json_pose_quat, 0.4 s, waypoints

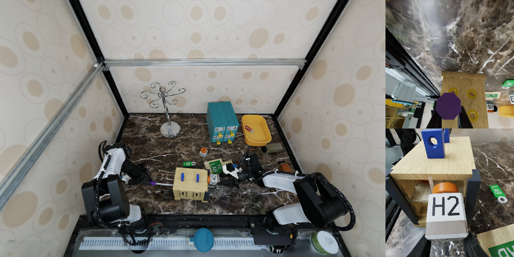R 188 -70 97, -6 94 -34, 100 3 -7, 38. L 166 278 119, -14 -53 -84, 99 -9 -10, 17. Camera -137 68 883, 65 0 -76, 0 -100 1
{"right": {"position": [0.188, -0.070, 0.097], "rotation": [0.432, -0.585, -0.574, -0.376], "gripper": 0.038}, "left": {"position": [0.166, 0.278, 0.119], "rotation": [0.153, 0.699, 0.656, -0.240], "gripper": 0.017}}

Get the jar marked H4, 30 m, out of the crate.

{"right": {"position": [0.192, -0.067, 0.097], "rotation": [0.420, -0.584, -0.579, -0.384], "gripper": 0.032}, "left": {"position": [0.167, 0.278, 0.119], "gripper": 0.000}}
